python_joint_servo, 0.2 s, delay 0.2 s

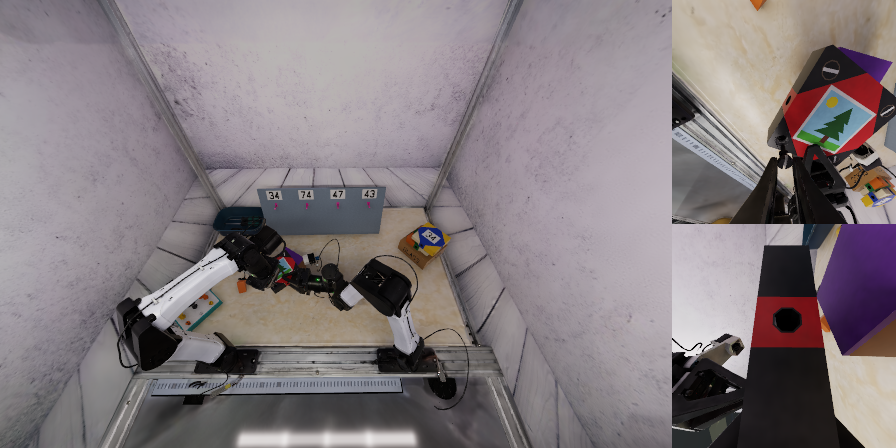R joints 50 116 42 71 -32 86, 243 118 143, 15 99 -4, 5 -4 -100, 30. L joints -36 79 75 -78 1 -103, 210 154 194, 12 -10 -99, 91 -38 15, 14. Camera -142 -67 893, 66 0 -75, 0 -100 0
right.servo_j([0.874, 2.018, 0.739, 1.233, -0.550, 1.509])
right.gripper.move(0.030)
left.servo_j([-0.622, 1.387, 1.317, -1.357, 0.010, -1.795])
left.gripper.move(0.014)

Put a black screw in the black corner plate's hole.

right.gripper.move(0.000)
left.servo_j([-0.616, 1.406, 1.307, -1.349, 0.015, -1.790])
left.gripper.move(0.000)
